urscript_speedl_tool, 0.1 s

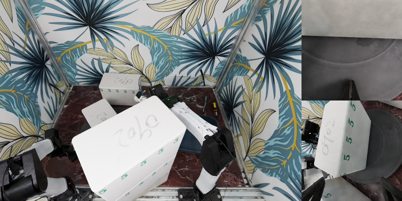R -61 662 420, -75 66 4, 55 58 60, 94. L -346 843 325, 53 79 31, 61 -10 -79, 0. Camera 877, 1 78 63, 100 -2 0

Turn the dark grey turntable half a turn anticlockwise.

speedl(in_tool([0.000, 0.000, 0.000, 0.00, 0.00, 0.00]), a=5) # right
rq_move(0) # right
speedl(in_tool([0.007, 0.130, 0.025, 0.09, -0.02, -0.05]), a=5) # left
rq_move(255) # left
